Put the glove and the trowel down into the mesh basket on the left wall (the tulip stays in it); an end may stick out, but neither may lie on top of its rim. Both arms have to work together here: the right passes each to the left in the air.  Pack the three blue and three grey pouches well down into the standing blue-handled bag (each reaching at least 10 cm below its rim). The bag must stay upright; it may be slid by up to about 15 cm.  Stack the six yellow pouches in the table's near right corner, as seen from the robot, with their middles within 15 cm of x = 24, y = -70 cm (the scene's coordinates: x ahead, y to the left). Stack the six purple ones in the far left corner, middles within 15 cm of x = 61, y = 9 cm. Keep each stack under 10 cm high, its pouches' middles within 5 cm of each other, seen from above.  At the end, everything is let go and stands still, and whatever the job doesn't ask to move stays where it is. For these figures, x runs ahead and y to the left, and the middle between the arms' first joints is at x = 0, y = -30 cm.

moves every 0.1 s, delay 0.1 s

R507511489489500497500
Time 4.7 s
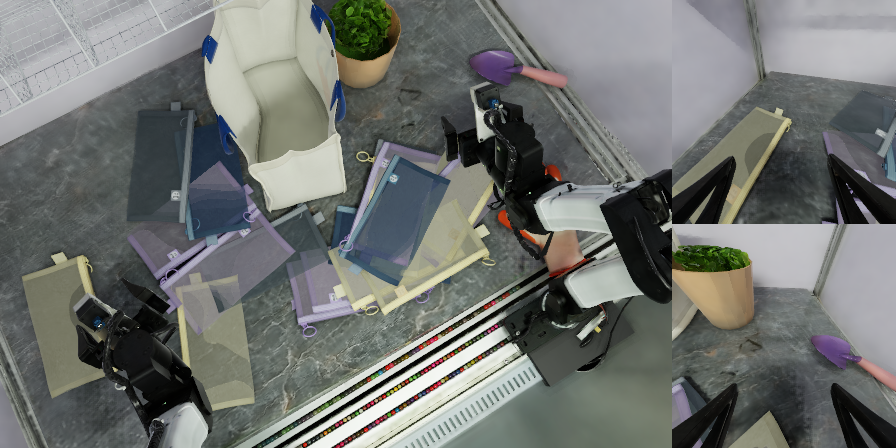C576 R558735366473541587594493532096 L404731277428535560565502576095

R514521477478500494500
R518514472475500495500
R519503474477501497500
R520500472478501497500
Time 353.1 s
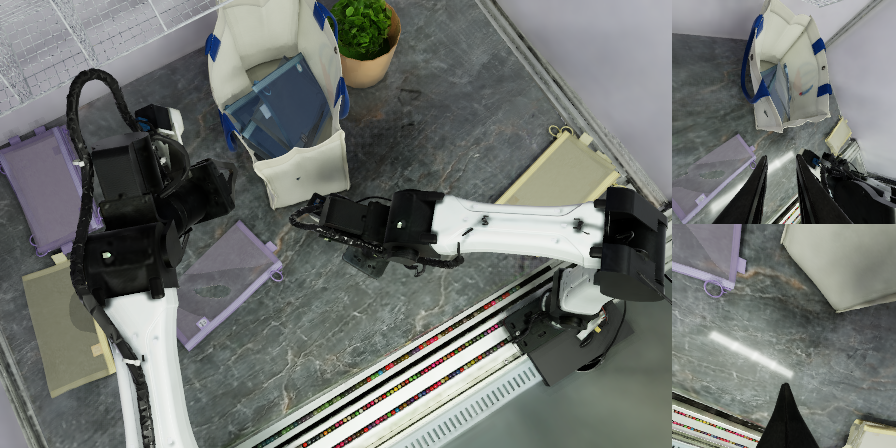C576 R506731302481597516548495588000 L460682314530573561587453514029

R427519499502481503500 L476540457496507482500
R428520499500480504500 L478540458497507482500
R427520501498481506500 L480540457498505481507
R427520502496482508500 L480538457500504481507
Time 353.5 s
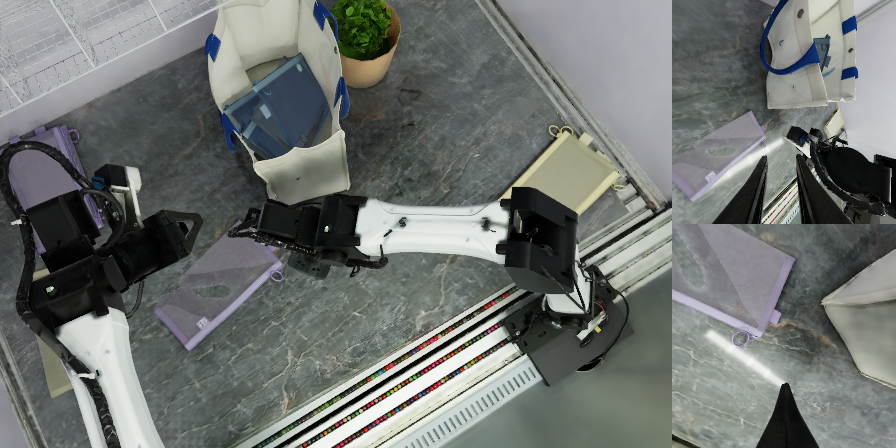C576 R483739303477596514533494594000 L446697300542572555577440520031

R439522504496486509500 L481540456500502480505
R451524505497490508500 L482541455500501480500
R473522504498494505500 L482544457500500479500
R483518502500497504500 L482550457499499479500
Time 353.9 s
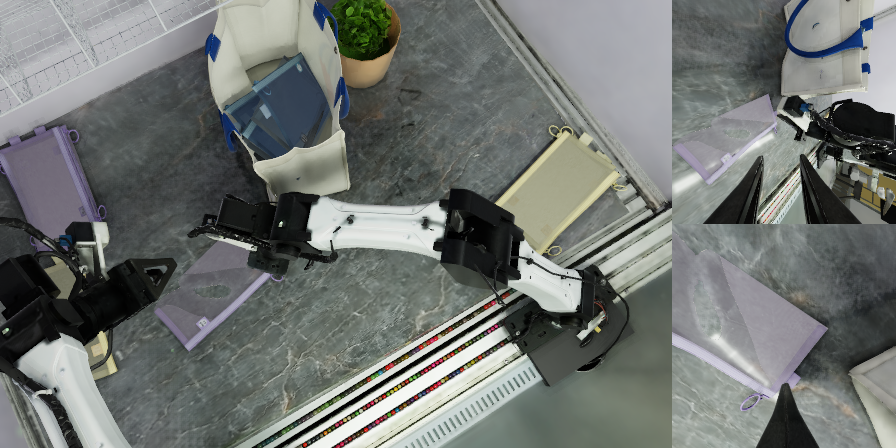C576 R465748304470595508522499598000 L435710286551566555565429525037

R491513499500498504500 L483551457499498478500
R494512499500498504500 L484549456500497479500
R502516497500498501500 L484548457501495479500
R507516496499498499500 L485549457501493478500
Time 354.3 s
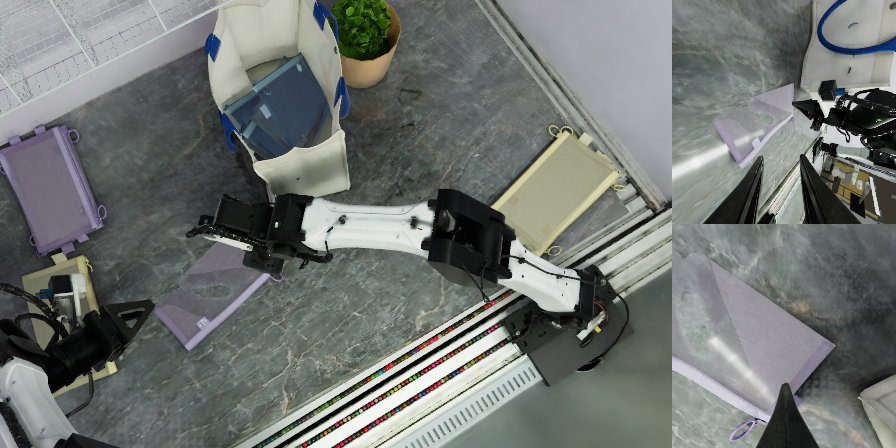C576 R463752305468595508521499598000 L423727273557559557550420532037

R506512496 L496532471501496482500
R506512496 L508513485502499487500
R506512496 L515497496503501492500
R506511496 L517493500502501492500
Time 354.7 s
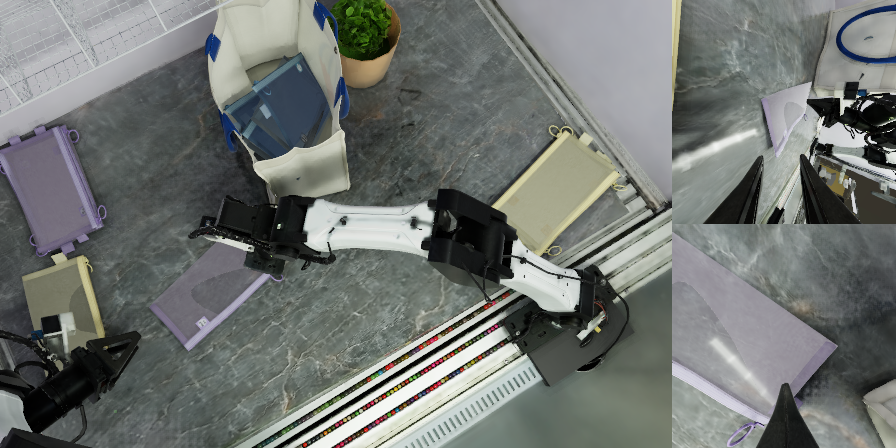C576 R463752305467594508521499598000 L416739263559553561539415536037

R506512496 L517493500501501492500
R506512496 L517493500501500491500
R506511496 L515494500500500492500
R506511496499499498500 L510495500500500494500
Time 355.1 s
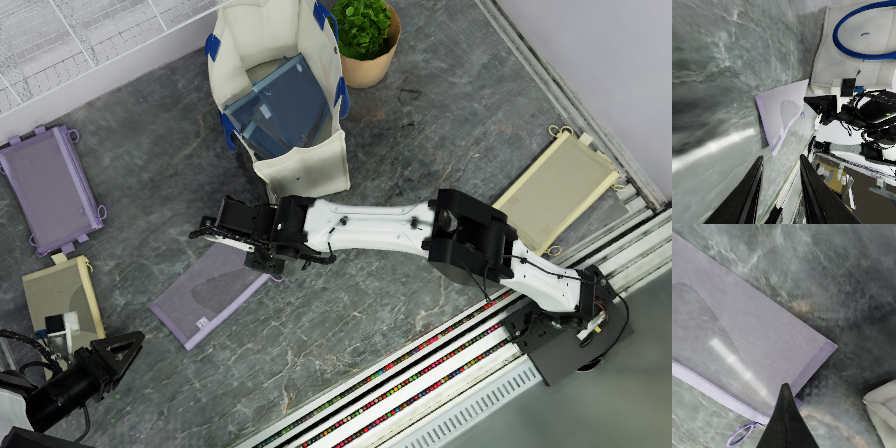C576 R463752305467594508521499598000 L419738263561550561537413534037

R506511496499499498500 L504497500
R506511496499499497500 L502499500
R506511496499499497500
R506511496499499497500
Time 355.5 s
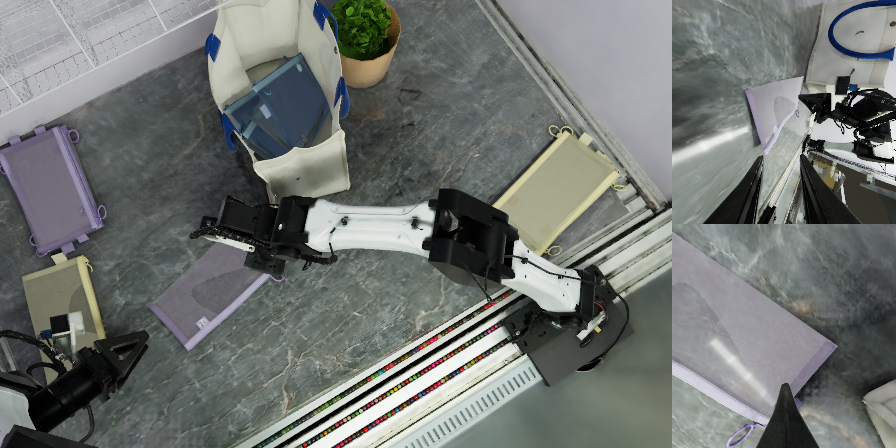C576 R463752305466594508521499598000 L421737263563547561533412534037

R506511497499499497500
R506511497499499497500 L500509506500499502500
R506511496499499497500 L501517513501499503500
R506511496499499497500 L504523517501499503500
R506511497499499497500 L505524518501499503500
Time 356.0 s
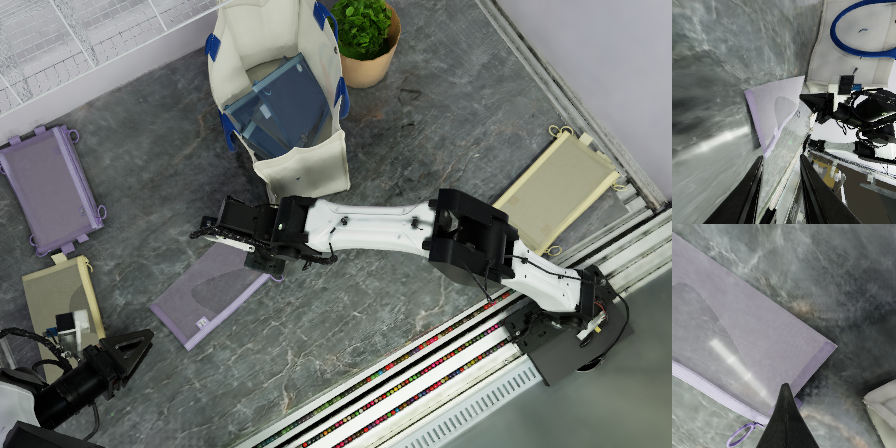C576 R463752305466594508521499598000 L423739265564547561534412533037

R507511497499499497500 L501526512501499503500
R506511497499499497500 L498528506
R506511497499499497500 L496529503500498501500
R506511497499499497500 L498529501499498499500
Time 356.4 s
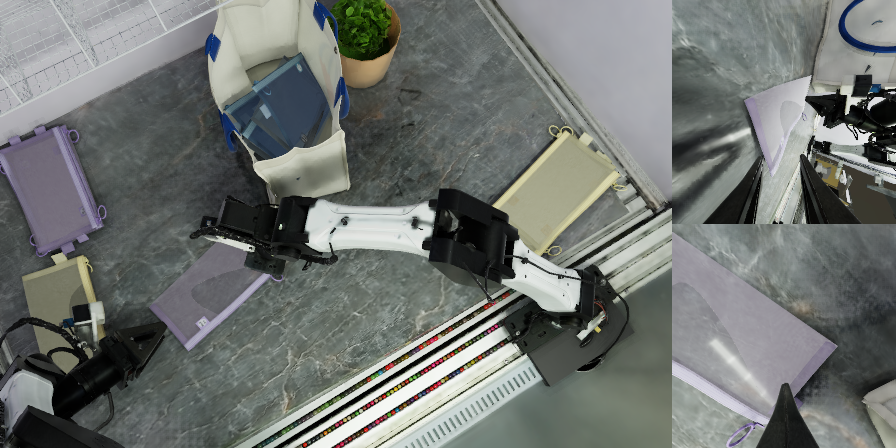C576 R463752305466594508521499598000 L425745268564548560535412532037

R506511497499499497500 L496521501
R506511497499499497500 L495513501
R506511497499499497500 L496509506
R506511497499499497500 L499509510499497502500
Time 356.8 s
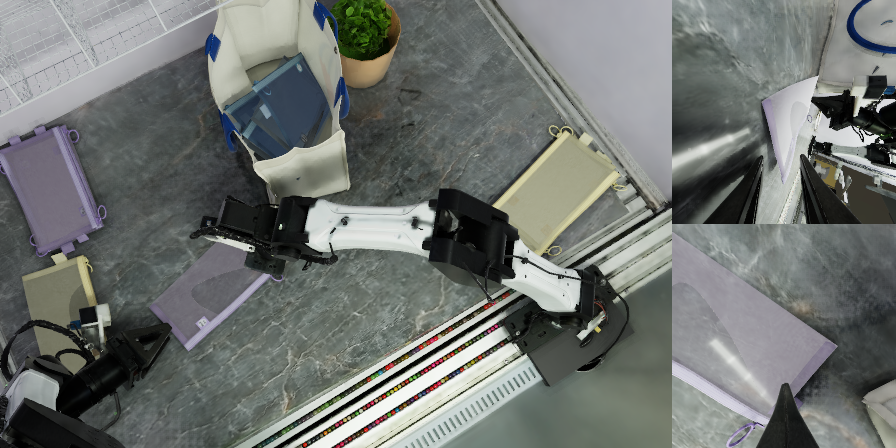C576 R463752305466594508521499598000 L426749268564547560533412533037

R506511497499499497500 L502509513499497502500
R506511496499499497500 L505509513499498502500
R506511497499499497500 L504509512498500504500
R506511497499499497500 L504509511497500505500
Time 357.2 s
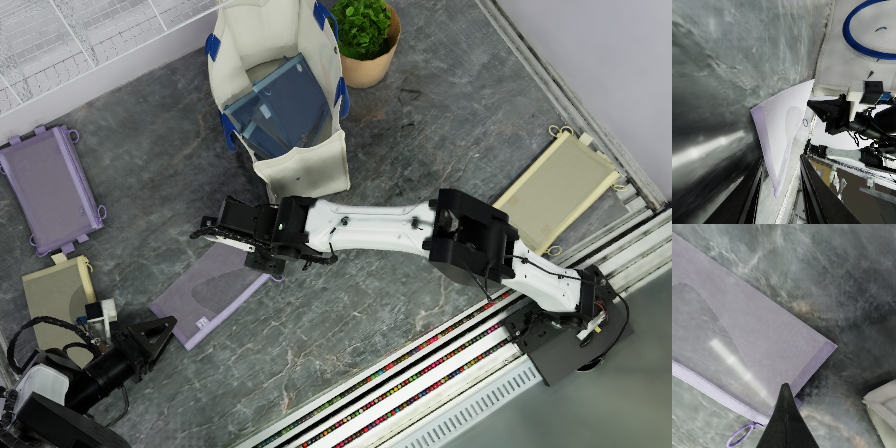C576 R463752305466594508521499598000 L429749271565543563529410533037

R507511497499499497500 L507499510498501504500
R507511497499499496500 L510490509499502503500
R507511497499499496500 L508481508504501499495
R507511497498499496500 L505473507509500495495
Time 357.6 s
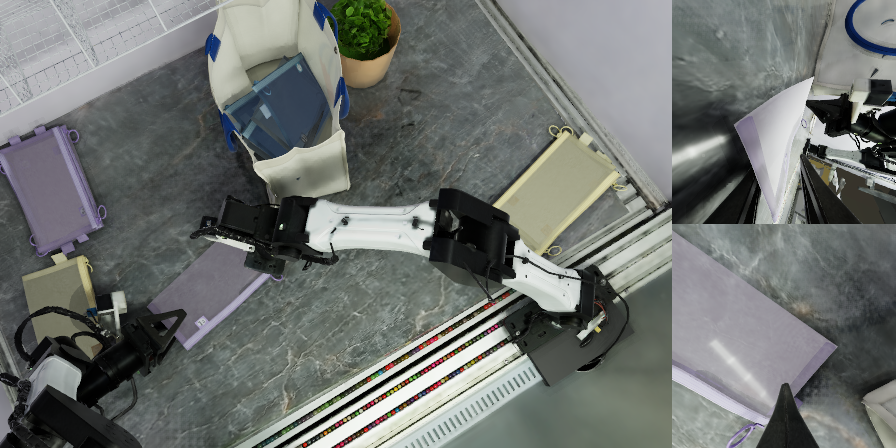C576 R462752305465593508521499598000 L433748274566544561529410533036

R507511497498499496500 L501475506510499493492
R507512496498499496500 L498477508511499493492
R507512496499499496500 L495483508509498495492
R508512496499499496500 L495490506506498497492
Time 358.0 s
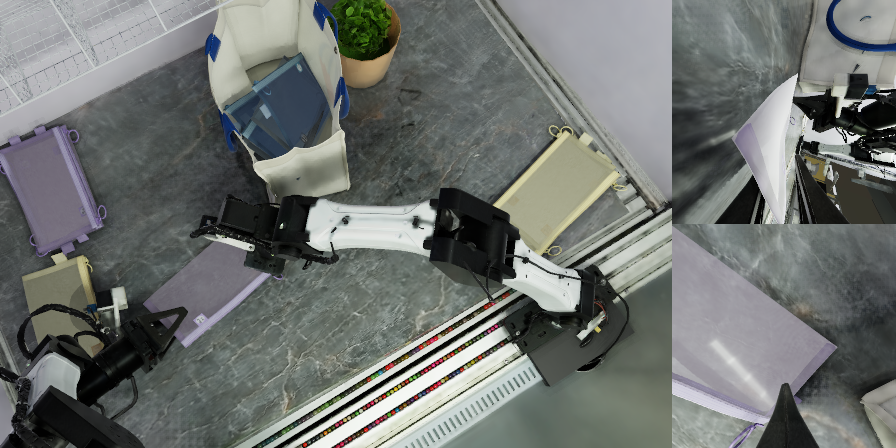C576 R462752305465593508520499598000 L434742275569536563525407526026

R508512497499500495500 L496495504504498498492
R508513497499500495500 L496498504502499498492
R508513497499500495500 L496498503502499499492
R508513497499500495500 L495499503502499499493
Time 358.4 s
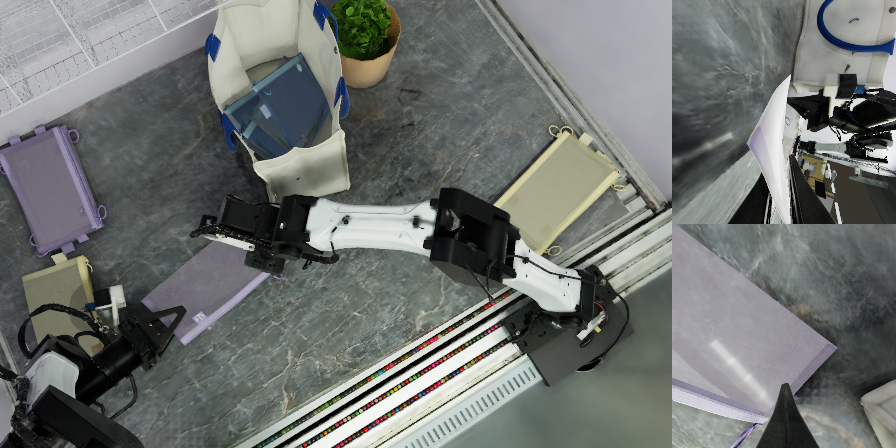C576 R462752305465593508520499598000 L434741275569534564524406524014

R508513497499500495500 L496499503502499499495
R509513497499500495500 L496499503501499500495
R509513497499500495500 L497499502501499500495
R509513497499500495500 L498499501
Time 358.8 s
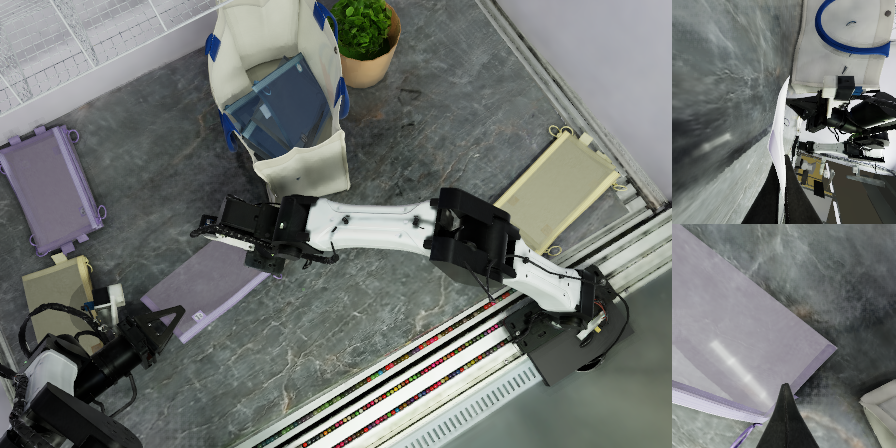C576 R462752305464593508520499598000 L434740276569532565523405523004

R509513497499500495500 L498500501
R509513497499500495500 L498500500
R509513497499500495500 L498500500
R504506498499500496500 L500497499499499499506
R499500499499500496500 L501494498498499497500
R502477499501500504500 L503476497498499495500
R505456499503501512500 L504457496498499494500
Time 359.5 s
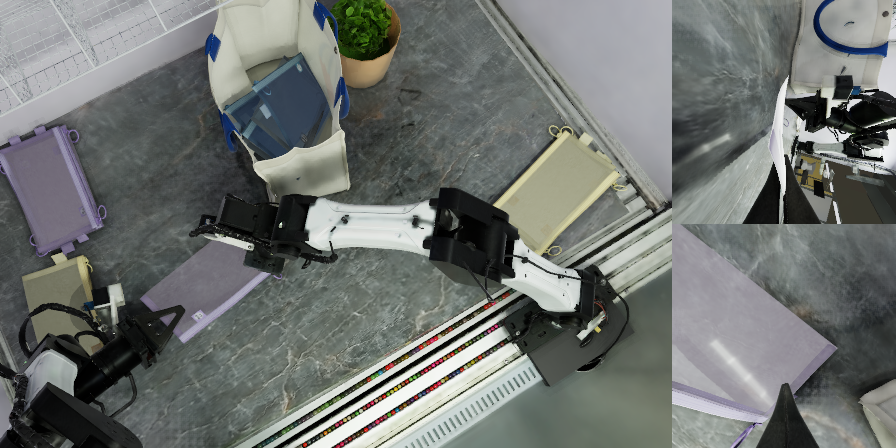C576 R462752305465593508520499598000 L434740276569531565522405522003

R524443497504505512500 L502446498500499496500
R533431497505509511500 L498439501504499500500
R543428497505514509500 L499454501505500501500
R553432496506518506500 L502475498
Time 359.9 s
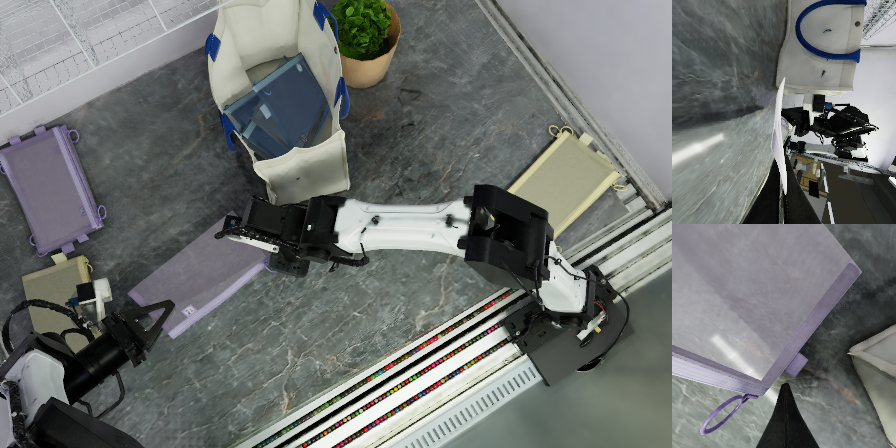C576 R475745303466593509523499597000 L432727277569529566520404521003

R564443497503520502500 L506491494
R569453499501521500500 L506496494
R571460505499522500500 L504497495
R573463509498522500500 L504497495
